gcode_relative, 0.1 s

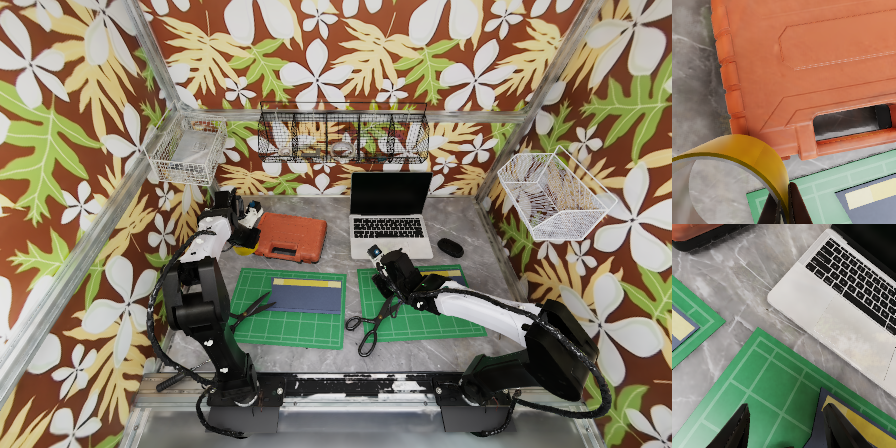R 307 -81 112, 66 23 -72, 55 -80 24, 49. L 424 338 120, 39 -17 -90, -34 -94 3, 7. Camera -115 68 878, 63 -1 -78, 0 -100 1

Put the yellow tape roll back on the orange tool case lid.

T1 G91 G1 X-4.3 Y-6.4 Z1.2 A1.1 B2.6 C-2.5 S48.3
T2 G91 G1 X12.8 Y-24.8 Z-0.5 A0.0 B0.0 C0.0 S0.0
